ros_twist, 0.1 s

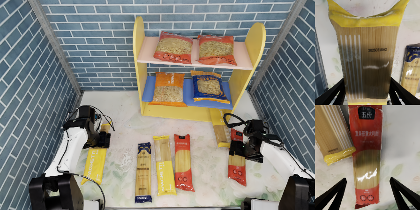R 254 -344 67, 24 -8 -97, -31 -95 0, 91. L 286 329 127, 24 0 -97, 1 -100 0, 80. Camera -114 59 882, 64 0 -77, -1 -100 -1

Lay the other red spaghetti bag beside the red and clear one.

right_twist: {linear: {x: 0.000, y: 0.000, z: 0.000}, angular: {x: 0.00, y: 0.00, z: 0.00}}
right_gripper: {position: 0.092}
left_twist: {linear: {x: 0.000, y: 0.000, z: 0.000}, angular: {x: 0.00, y: 0.00, z: 0.00}}
left_gripper: {position: 0.069}
